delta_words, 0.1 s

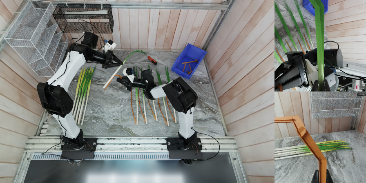R -108 737 489, -98 4 21, 21 4 98, 4. L -88 613 514, 89 45 4, 44 -87 -23, 8. Camera 895, 0 88 48, 100 -1 0

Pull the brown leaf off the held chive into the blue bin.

R right 37 up 30 away 32 tipaway 1 cw 15 tipleft 1 close 1 L left 23 down 1 near 7 tipaway 1 ccw 1 tipleft 2 close 3
